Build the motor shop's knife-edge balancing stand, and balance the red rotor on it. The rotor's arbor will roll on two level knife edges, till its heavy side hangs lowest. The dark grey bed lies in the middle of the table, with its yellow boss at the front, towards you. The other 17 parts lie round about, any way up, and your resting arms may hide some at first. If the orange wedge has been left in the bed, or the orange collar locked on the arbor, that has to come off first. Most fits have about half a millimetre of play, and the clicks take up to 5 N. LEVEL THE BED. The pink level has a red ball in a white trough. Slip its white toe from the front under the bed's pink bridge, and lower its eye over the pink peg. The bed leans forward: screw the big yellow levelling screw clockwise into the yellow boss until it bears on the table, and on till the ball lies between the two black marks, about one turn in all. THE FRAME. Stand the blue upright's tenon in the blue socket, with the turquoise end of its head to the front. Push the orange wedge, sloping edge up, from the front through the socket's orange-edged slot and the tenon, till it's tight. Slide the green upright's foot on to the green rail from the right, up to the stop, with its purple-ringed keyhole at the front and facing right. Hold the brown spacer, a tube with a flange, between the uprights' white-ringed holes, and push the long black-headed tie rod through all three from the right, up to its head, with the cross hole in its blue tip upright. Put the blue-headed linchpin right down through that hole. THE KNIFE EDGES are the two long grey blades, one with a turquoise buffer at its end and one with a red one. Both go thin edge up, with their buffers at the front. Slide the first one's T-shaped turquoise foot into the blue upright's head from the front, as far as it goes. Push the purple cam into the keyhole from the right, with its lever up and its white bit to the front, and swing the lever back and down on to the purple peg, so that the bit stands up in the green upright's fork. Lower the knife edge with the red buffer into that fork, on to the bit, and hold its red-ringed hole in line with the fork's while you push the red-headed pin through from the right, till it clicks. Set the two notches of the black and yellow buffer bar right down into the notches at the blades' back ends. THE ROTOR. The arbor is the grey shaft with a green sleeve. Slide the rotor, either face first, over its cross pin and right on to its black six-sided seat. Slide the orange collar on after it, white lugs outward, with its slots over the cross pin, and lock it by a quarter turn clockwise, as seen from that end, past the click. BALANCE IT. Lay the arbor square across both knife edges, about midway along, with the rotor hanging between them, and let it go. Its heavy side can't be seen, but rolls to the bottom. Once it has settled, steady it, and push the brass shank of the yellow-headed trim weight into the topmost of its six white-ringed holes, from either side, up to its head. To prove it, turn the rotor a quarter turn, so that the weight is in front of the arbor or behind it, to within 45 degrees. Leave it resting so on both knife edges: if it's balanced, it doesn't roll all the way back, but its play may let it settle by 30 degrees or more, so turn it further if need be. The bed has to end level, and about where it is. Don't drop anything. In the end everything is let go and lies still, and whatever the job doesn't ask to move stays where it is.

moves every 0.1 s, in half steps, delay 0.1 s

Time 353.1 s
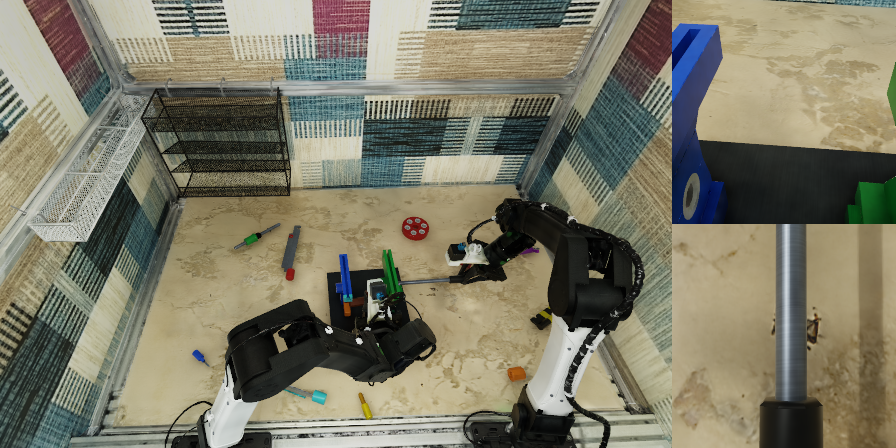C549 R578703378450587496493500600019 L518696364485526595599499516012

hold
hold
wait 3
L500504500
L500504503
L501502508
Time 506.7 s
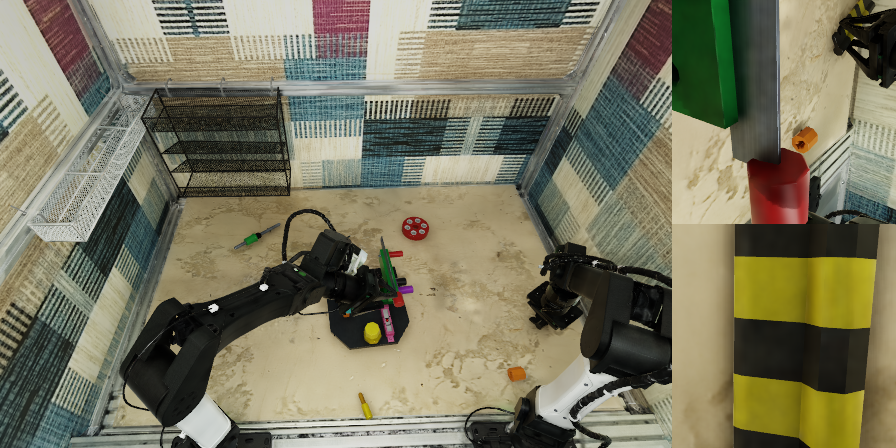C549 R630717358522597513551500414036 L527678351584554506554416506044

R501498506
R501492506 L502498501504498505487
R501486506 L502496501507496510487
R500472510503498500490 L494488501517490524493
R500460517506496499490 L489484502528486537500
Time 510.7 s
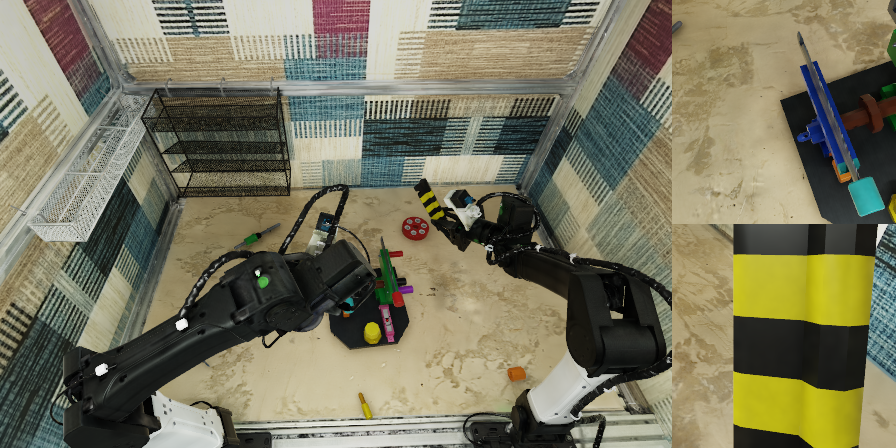C549 R561670405433528568564476573036 L491639343506569572597513479032

R493456517523498499490
R497468510517500500490
R500480507510500500490
R502490504
R500496503
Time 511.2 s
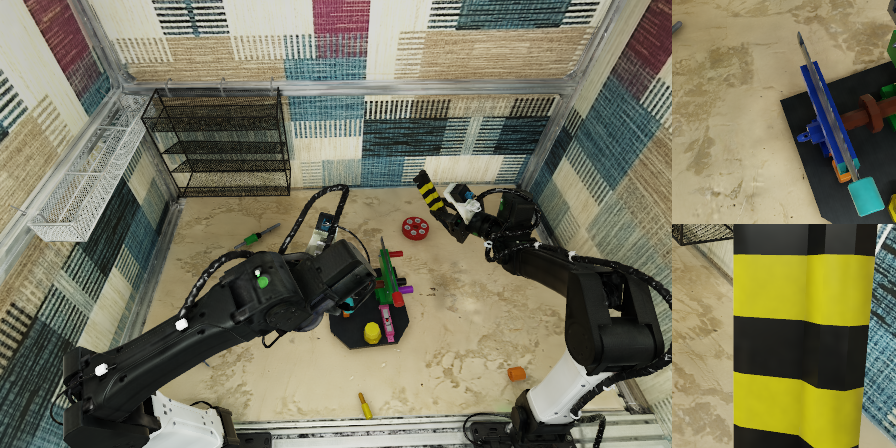C549 R560665408432522570563469571036 L491639343506569572597513479032

hold
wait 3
R480486493512490497490
R459472485527478493490
R442460478540470489490
R434452472548464488490
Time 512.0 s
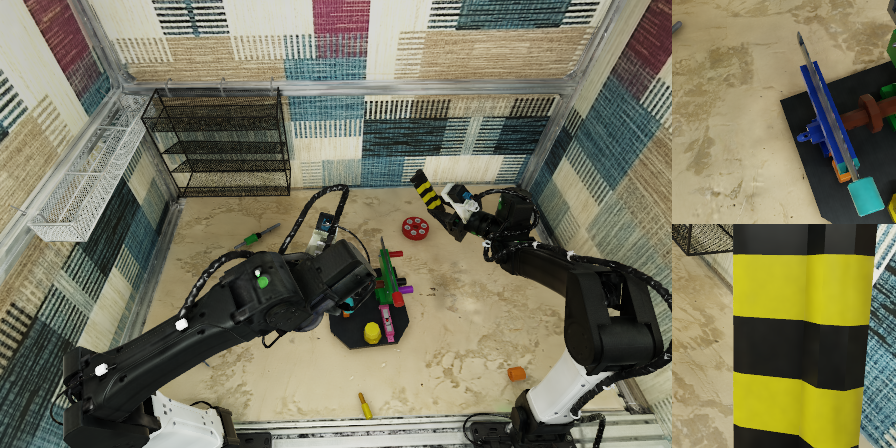C549 R556662407429518568558462572036 L491639343506569572597513479032

R437448467553464489490
R440446464554464490490
R442450461554466490490
R442452458554466490490
R447456454554468490490
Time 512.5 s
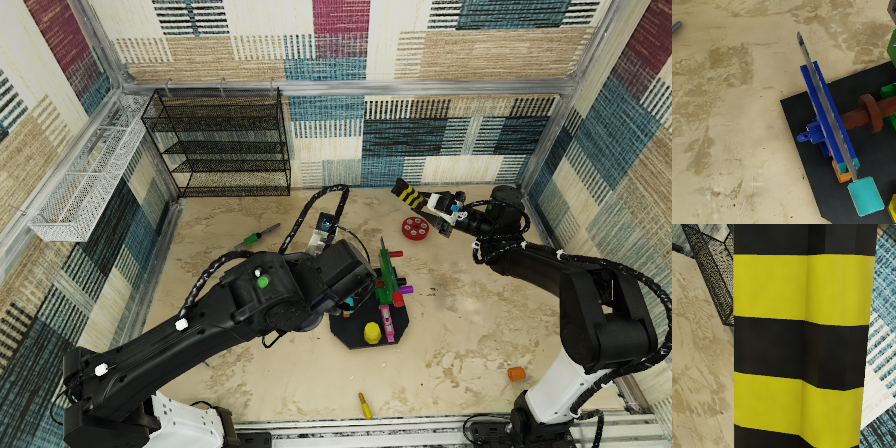C549 R544654401415505553539437568036 L491639343506569572597513479032

R448458453556468491490
R452462451556470491490
R453466449555470493490
R455470446556472494490
R458472445555472495490
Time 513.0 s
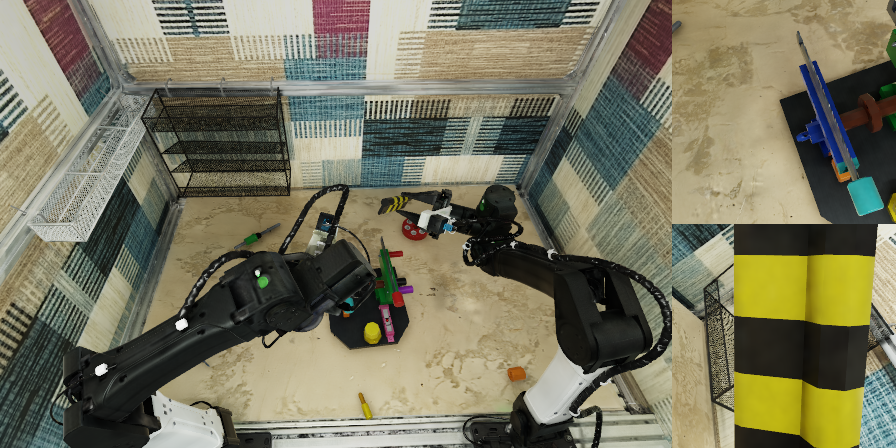C549 R533646392406494533522415548036 L491639343506569572597512479032

R461476445555474495490
R464478444554474497490
R468480445554476497490
R470484446553478499490
R467490457549484501490
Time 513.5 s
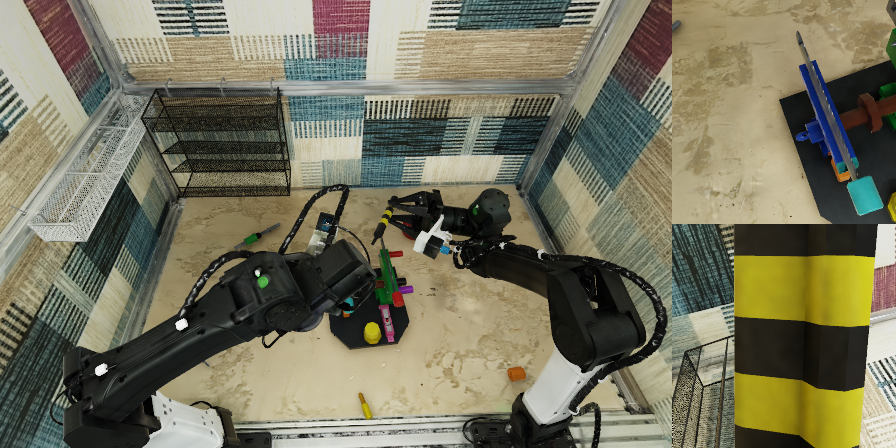C549 R525640380401488510513402518036 L491639343507569572597512479032

R465496467543490502490
R446516483529496504490
R429534496519500504490
R410558504506502502490
R403572511497506500490
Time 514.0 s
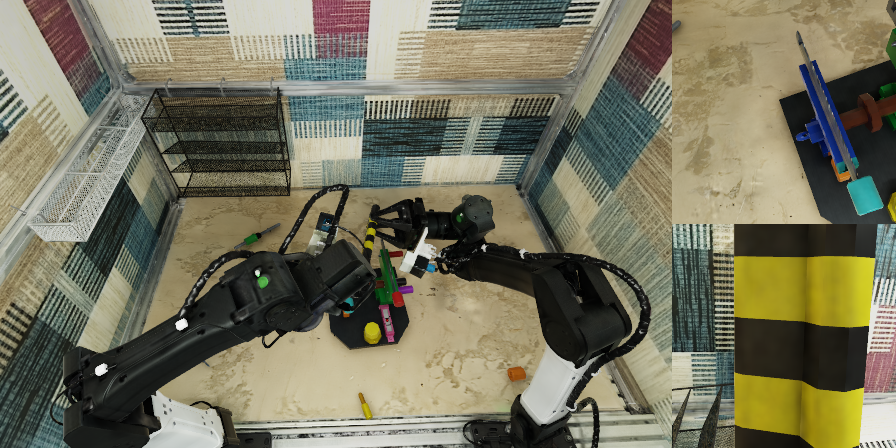C549 R514641371401487494514401494036 L491639343507569572597512479032

R413568511493510500490
R426560511493510500490
R447544511493512500490
R462532515494512498490
R478520516494512498490
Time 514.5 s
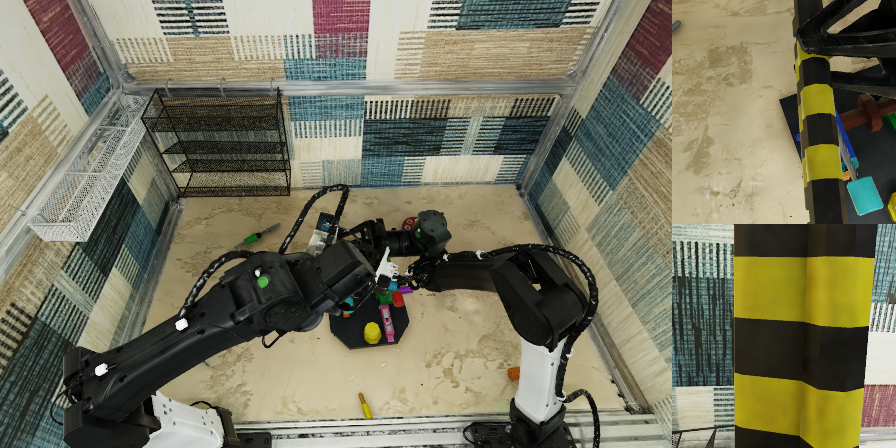C549 R497654368401487490513401495036 L491639343507569572597512479032

R487514518494512498490
R493514520491512499490
R496516519491512499490
R497516518490510497490
R498512516491510499490
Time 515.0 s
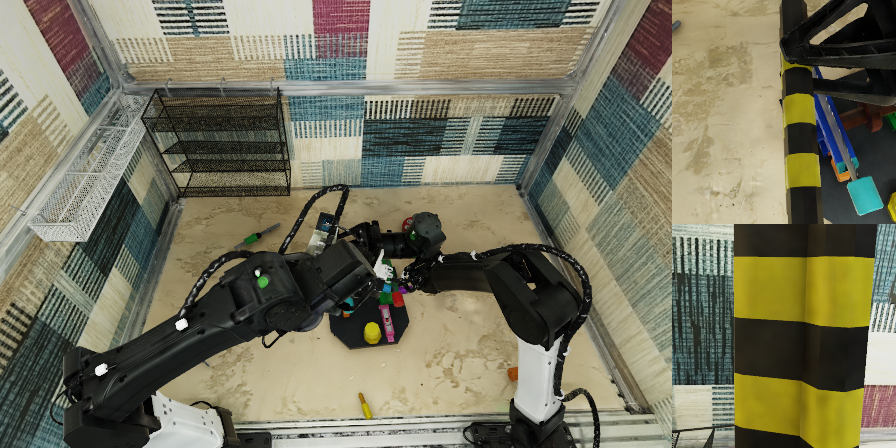C549 R495654369401487491514401494036 L491639343507569572597512479032

R497512515491510499490
R498512513492508497490
R499512509492506497490
R499512504494502498490
R500510500
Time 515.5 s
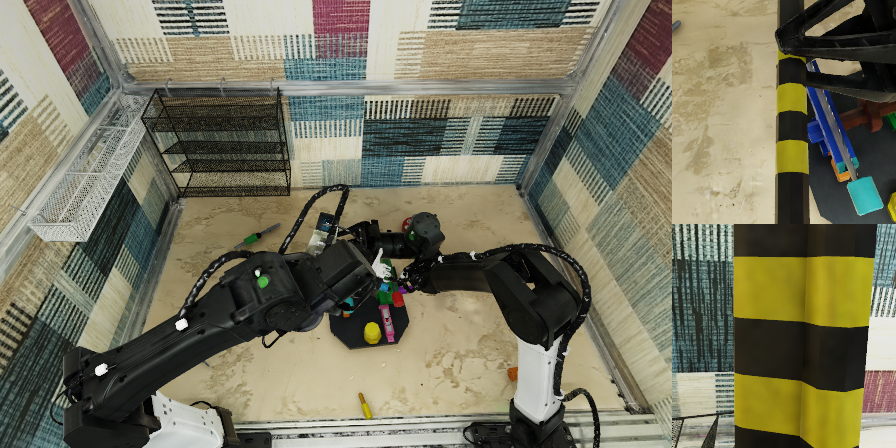C549 R495655371401487495513401495036 L491639343507569572597512479032

R501508498
R502504497
R502502497
R502502497
hold
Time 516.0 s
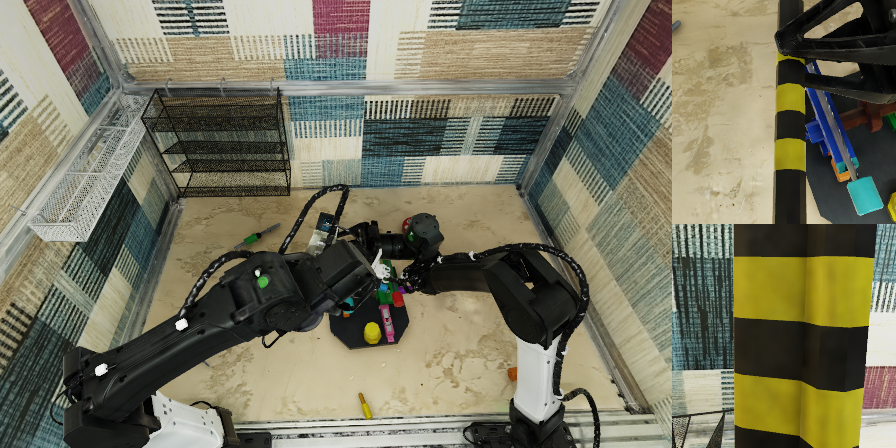C549 R495656371401487496513401497036 L491639343507569572597512479032

hold
hold
hold
L504510515500500503500
L507518527501500506500
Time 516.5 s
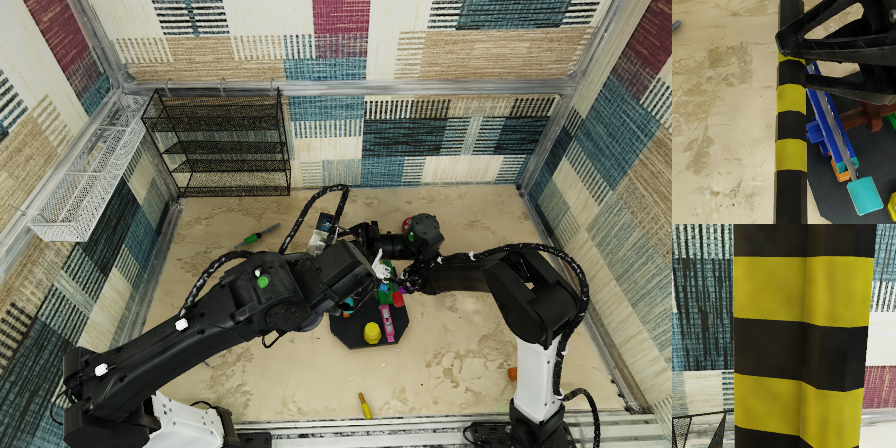C549 R495656371401487496513401497036 L491639343507569572597513479032

L513534551500500510500
L519548570498498516500
L524562579498500520500
L529560573499502519500
L523548556501504513500
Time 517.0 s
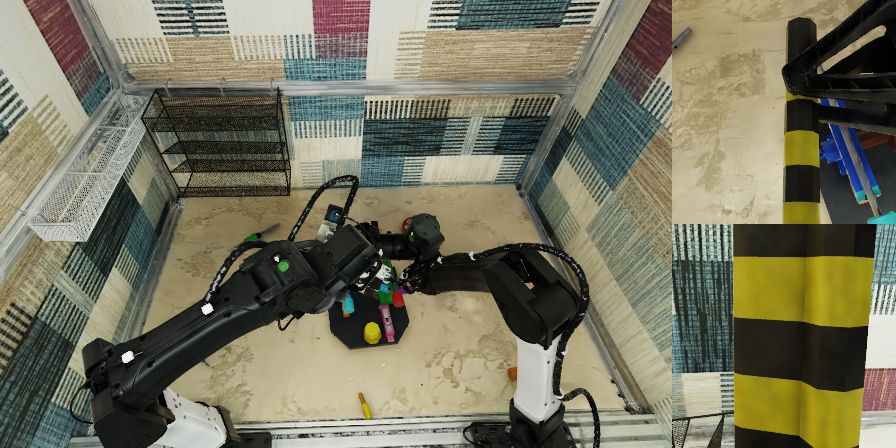C549 R495656370401487495513401497036 L492644352500570571596520481032

L518538547501504508500
L511534543501502506500
L508534537
L505536534
L505534528
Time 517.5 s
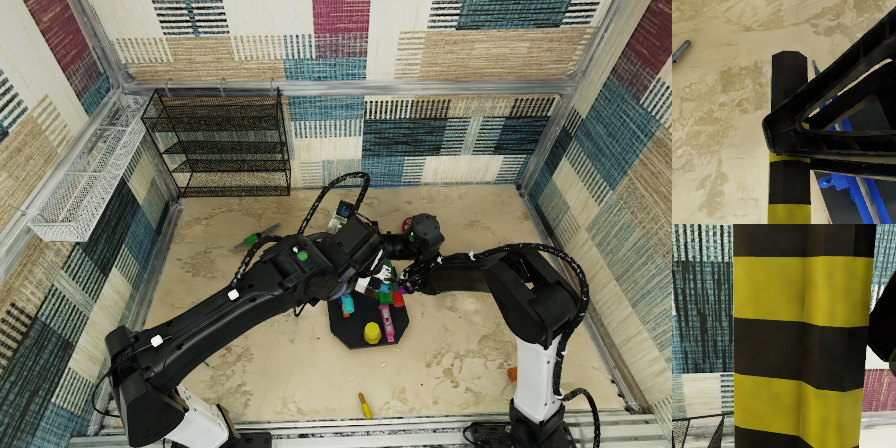C549 R495656370401487495513401497036 L494649359498570572595524479032

L506532526
L504532525
L504534525
L502534524
L504532522
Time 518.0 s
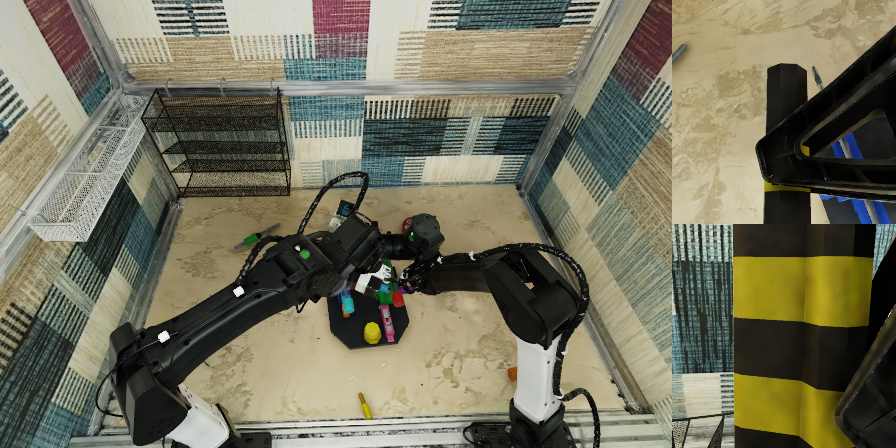C549 R495656370401487495513401497036 L495652362498570572595524479032

L504526518
L502524514
L502522511
L500522510
L500522510
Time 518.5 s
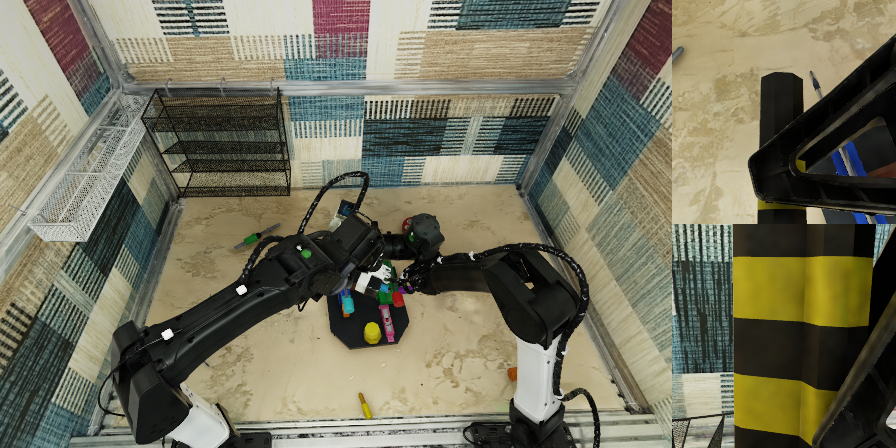C549 R495656370401487495513401497036 L495653363498570572595524479032

L500522510
L499518509
L501510506
L500502503
hold
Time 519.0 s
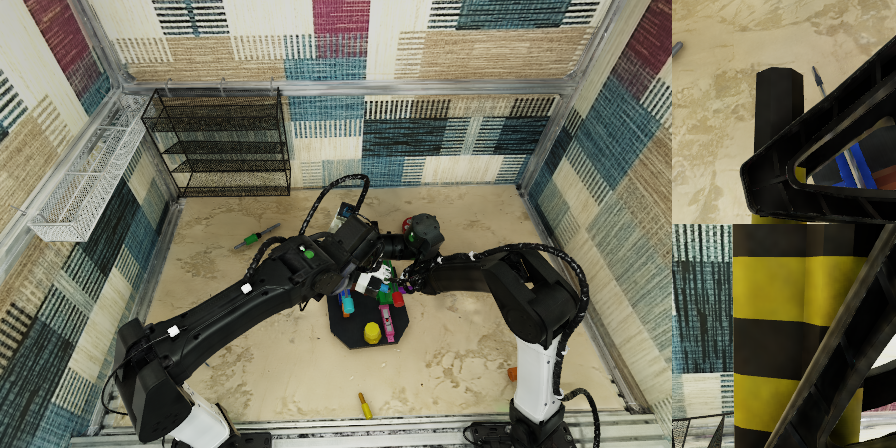C549 R495656370401487495513401497036 L495655365497570571595525479032

hold
L500500500500500500474
L500500500500500500474
L500502500500500500488
L504500498500502500490
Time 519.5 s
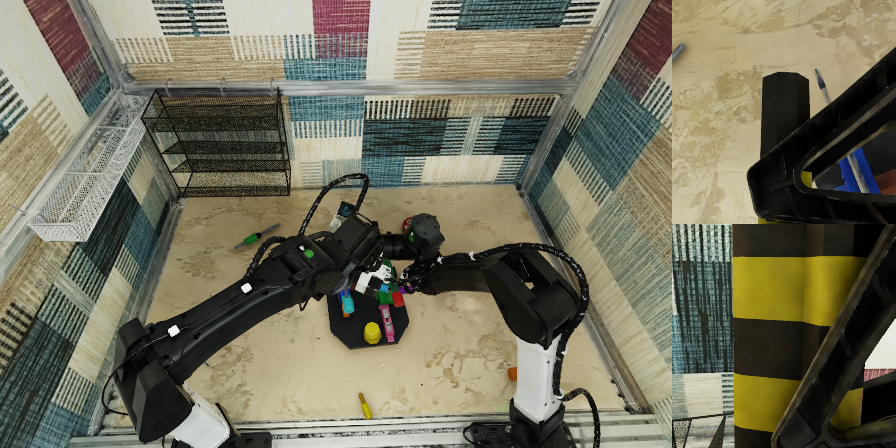C549 R495656370401487495513401497036 L495655365497570571595525480016

L504500498500502500491
L503500500500502500490
hold
hold
hold
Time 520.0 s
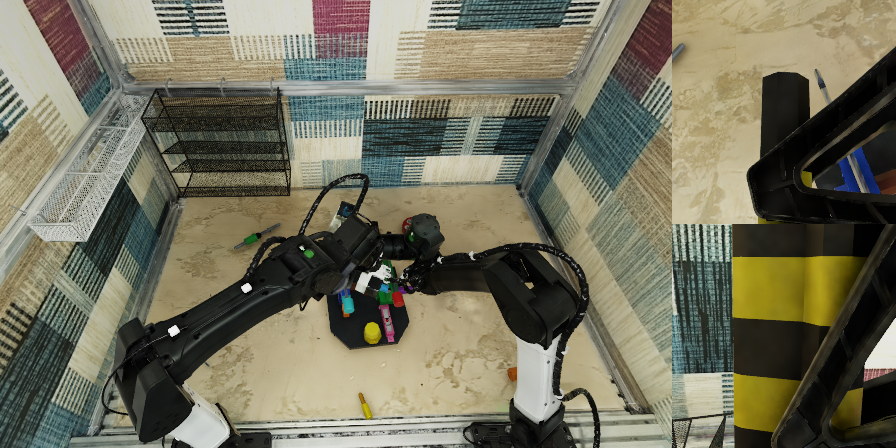C549 R495656370401487495513401497036 L495655365497570571595525480016

hold
R498498499500502500524
R498498499500500500524
R498498499500500500518
L497496500
L496496499
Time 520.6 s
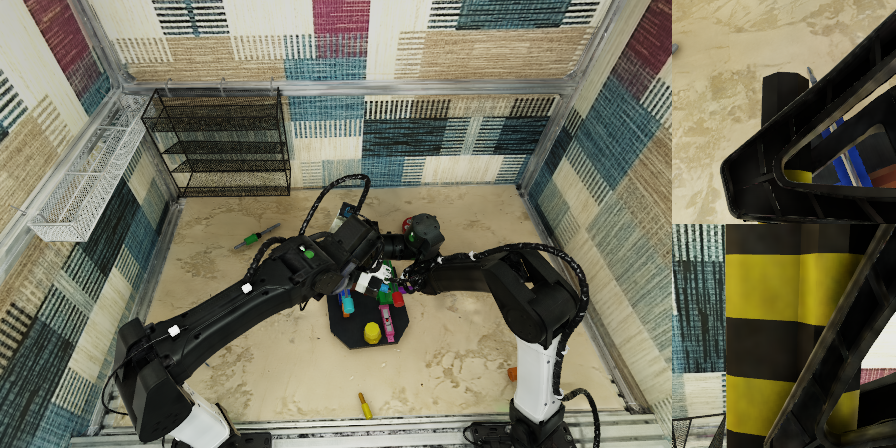C549 R495656370401487495513401497058 L495656365498571571594525478016

L496496499
L494496501
L494496501
R504500501 L494496501
R512500501 L497496500
R526502502 L497498500
R542506503 L497498500
R557500509499502494500 L503500502496506502490
R568490519499504492500 L511504505489512505490
R583482532498510486500 L529506511480528508490
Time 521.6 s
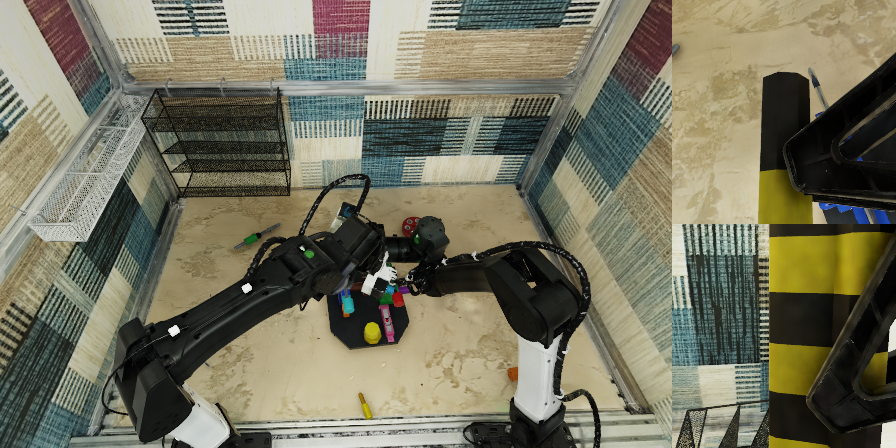C549 R500660372401490497510401500058 L495656365498570571594526477016

R592482539496516482500 L546506518470542508490
R610506545492520477500 L558506522464556506490
R622532546489524475500 L563508518462564505490
R621554538486522475500 L565508512462570502490
R615564526486520478500 L566508508462576498490
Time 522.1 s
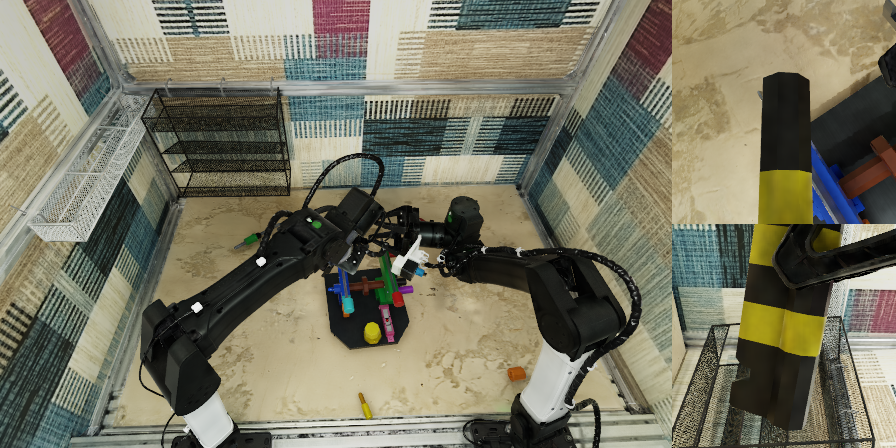C549 R520658384401500515500400500058 L502656372509581559586524454016

R590564508487512483500 L563504508466576493490
R571562497488508489500 L560502506469578488490
R548548488492502494500 L556496508476576482490
R535534486494498498500 L553494509478574479490
R522518486 L553484516488574472490
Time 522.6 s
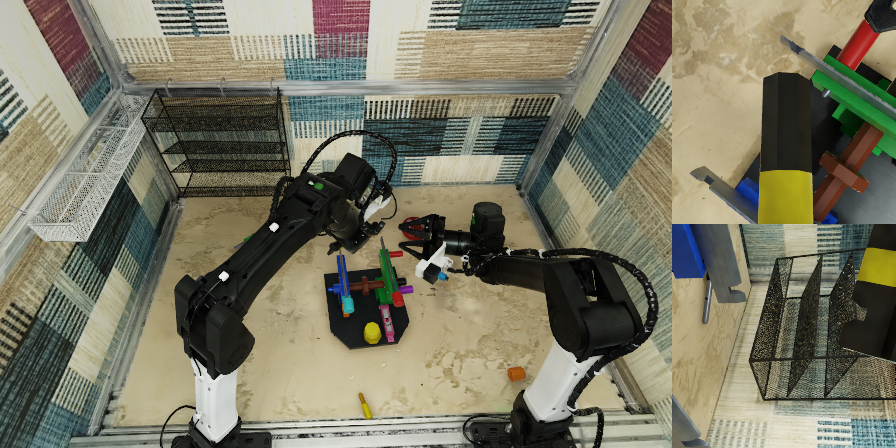C549 R537671388405512528490401509058 L511657379530588538563512423016

R514510488497494500500 L554474524495572466490
R508508489496494502500 L554478534506572460490
R507506487496494502500 L556480545514572456490
R507506487496494502500 L544520542513564458490
R505504489496494502500 L534546545512558459490
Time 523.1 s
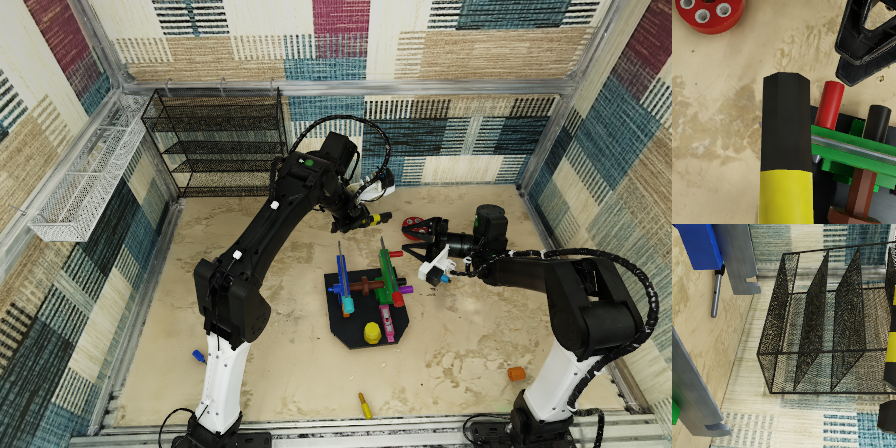C549 R538673388405513529489401509058 L516657390553582523534505406016

R507502490496494502500 L520566527505546466490
R504502491496494502500 L513572517498536472490
R503502492 L516550504500526476490
R500502493 L523524499502522477490
R500502497 L527504497502518480490
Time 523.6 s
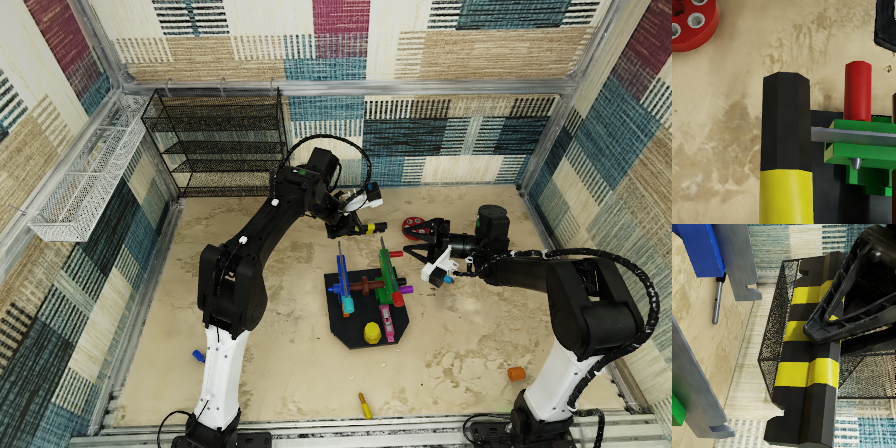C549 R539673387404512526490401510058 L514673395563577513519501402016

L525492496504516481490
L522498494500512483490
L518506488496512485490
L517502487496510485490
L518494488496510485490
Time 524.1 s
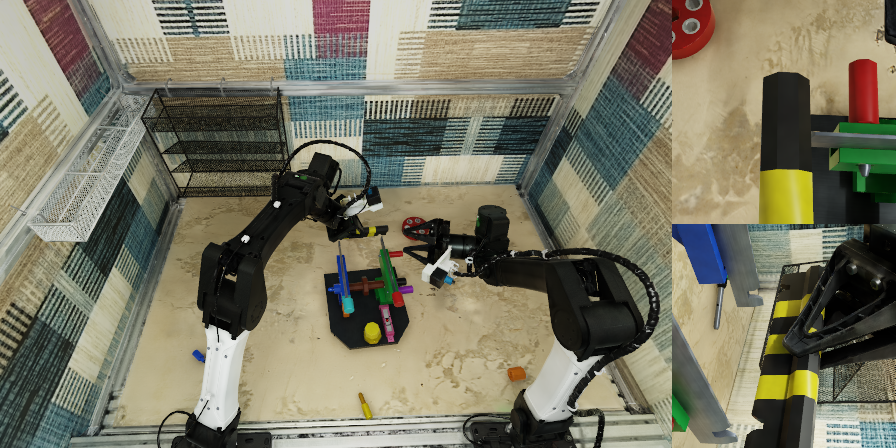C549 R539673386404512525490401511058 L515675396565575513516503401016

L518490488496510485490
L518484488496510485490
L517484487496510485490
L518484488496510485490
L515486489498510486490
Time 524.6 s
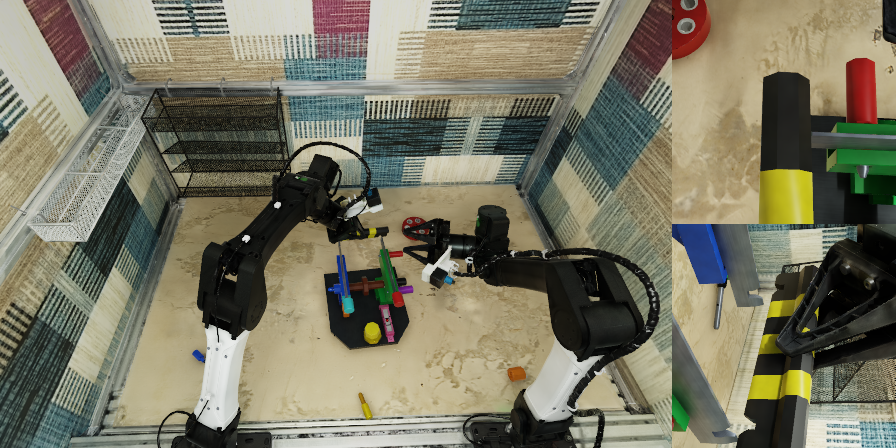C549 R539673386404512525490401511058 L515676396566574512515502401016

L512488494498508489490
L508492496499506492490
L504494498
hold
hold
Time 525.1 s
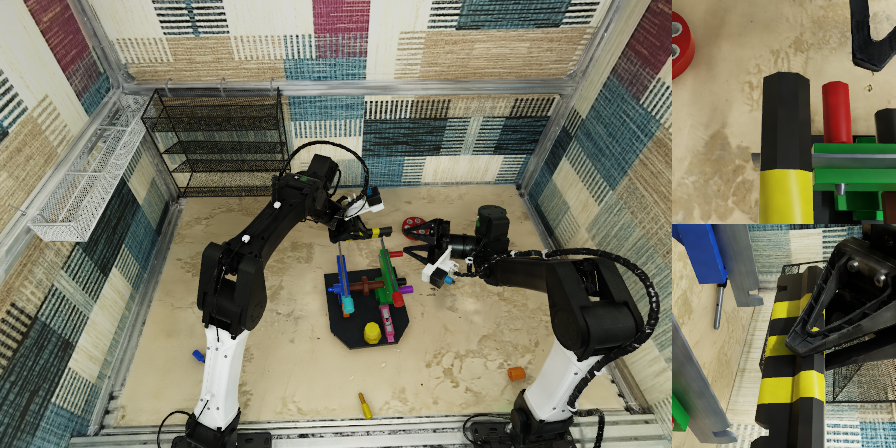C549 R539673386404512525490401511058 L517674394570571508512500401016

hold
hold
hold
hold
hold
hold
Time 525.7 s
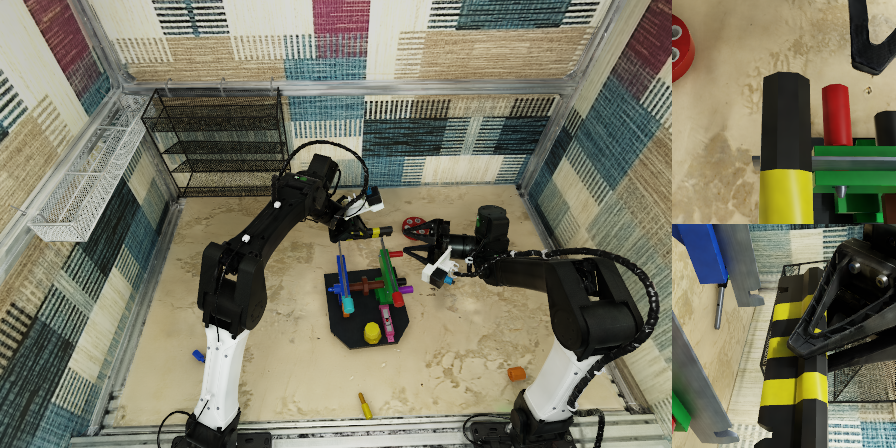C549 R539673386404512525490401511058 L517674394571570508511500401016

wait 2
L498502503496498502490
L496502502492498501490
L494508501489498502490
L491516496486498502490
L494520491487498501490
L498518489490500500490
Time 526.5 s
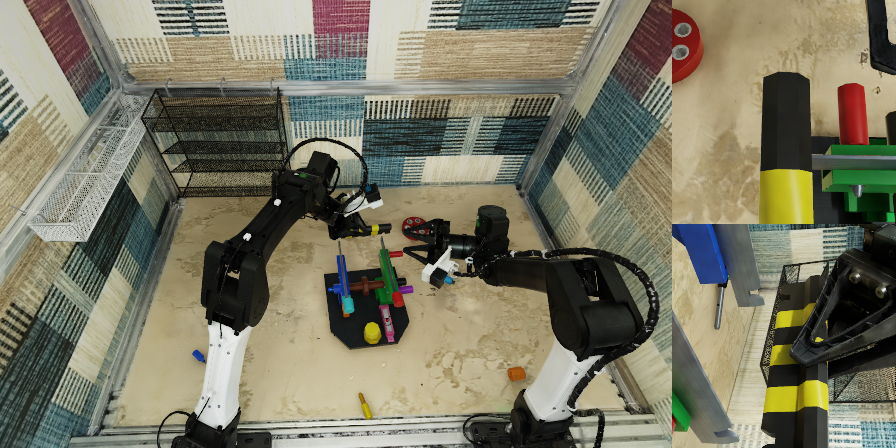C549 R539673386404512525490401511058 L517674397570571508512498401016

L501512488491500499490
L501512488493500500490
L501512488493500500490
L499512487492500501490
L499512487492500501490
L501512488493500500490
L501512488493500500490
L500512490493500500490
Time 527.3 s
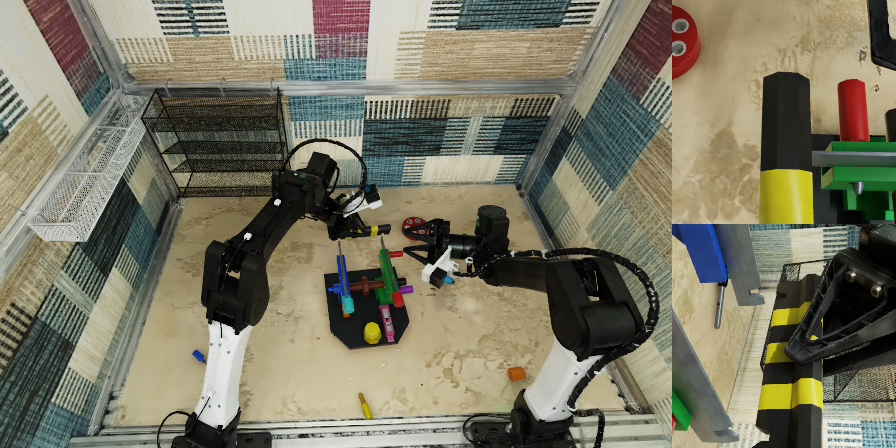C549 R539673387404512525490401511058 L517675396570571507512497401016

L500504493
L501500496
hold
hold
hold
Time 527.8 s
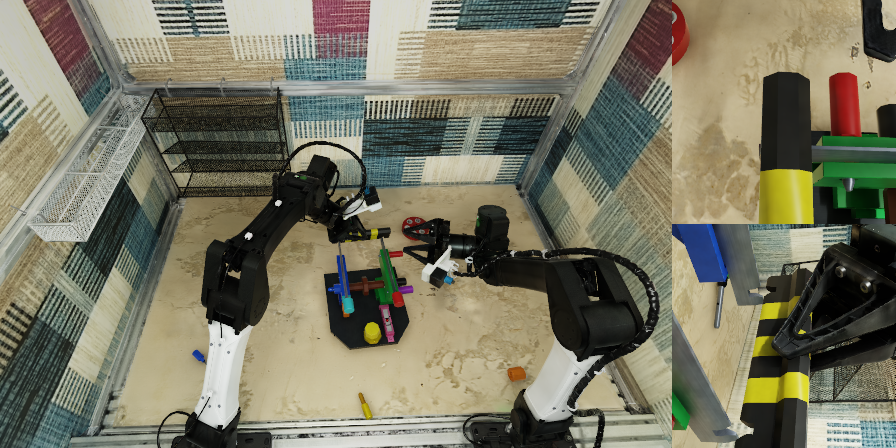C549 R539673387404512525490401511058 L517677395570571505513494401016

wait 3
L501498498
L502502497
L502504497
L503506500
L502500504
L503500507
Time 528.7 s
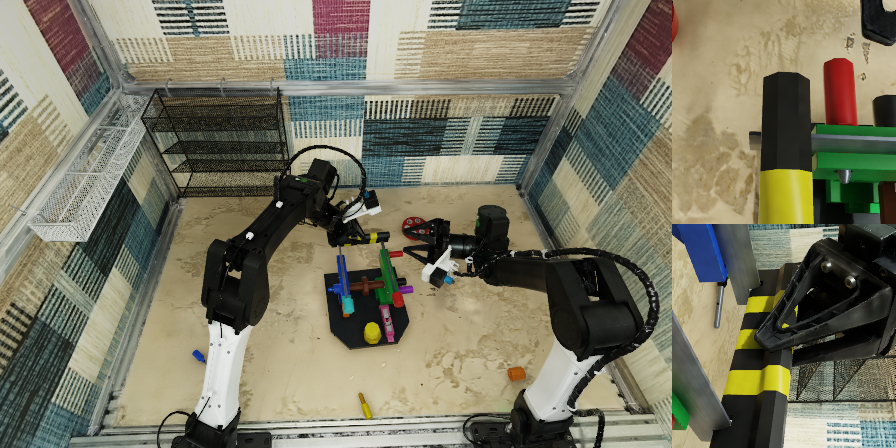C549 R539673387404512525490401511058 L516679394570572503513492401016

L503502507
L501504506
L501502506
L499498504
L499492504
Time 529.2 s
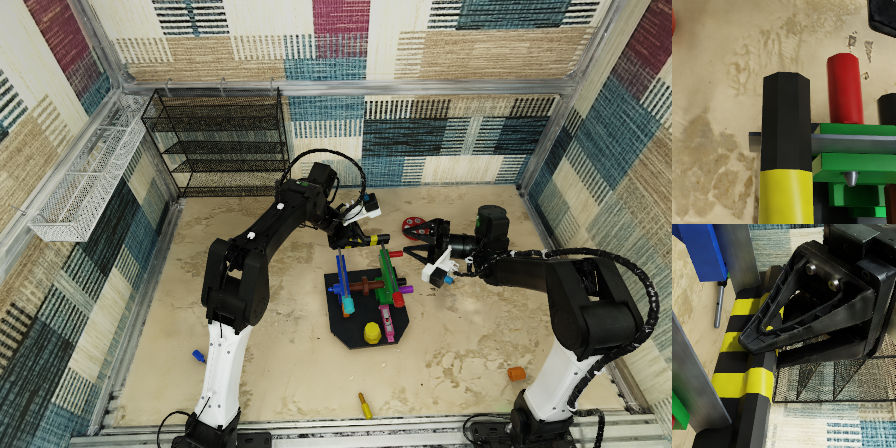C549 R539673387404512525490401511058 L517682394571571503512492401016

L499492504
L496492505
L498492503
L498492503
L498492503
L496492505
L496492505
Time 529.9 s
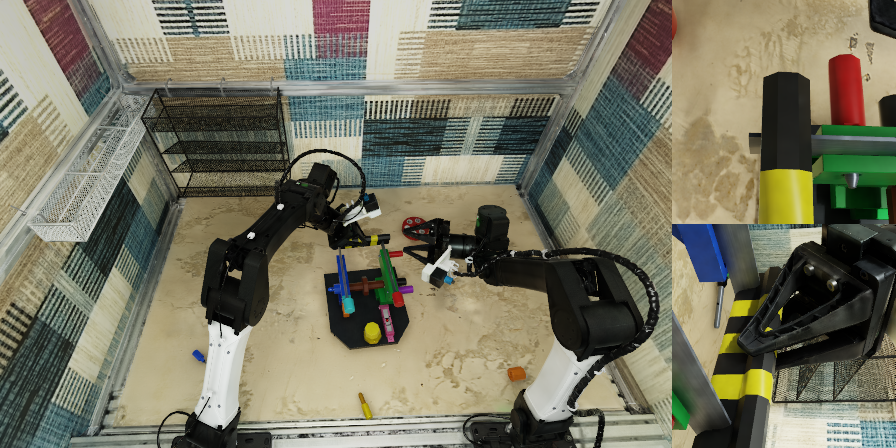C549 R539673387404512525490401511059 L517682395571570503512492401016

L498492503
L499492504
L498494503
L499494504
L500494503
L500494503
L500494503
L500494503
L500494503
L500494503
L500496503
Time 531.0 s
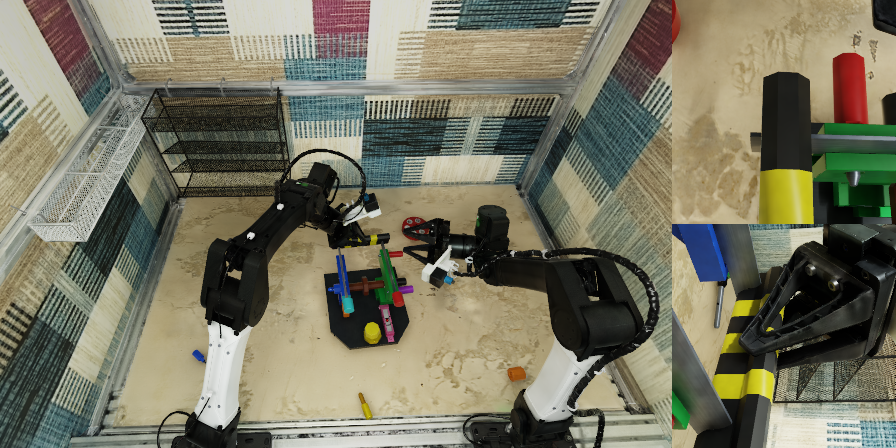C549 R539673387404512525490401511059 L516681395570571504513493401016

L502496501
L502496501
L502496501
L500496503
L500496503
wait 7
L500504500500500500508
L500506500
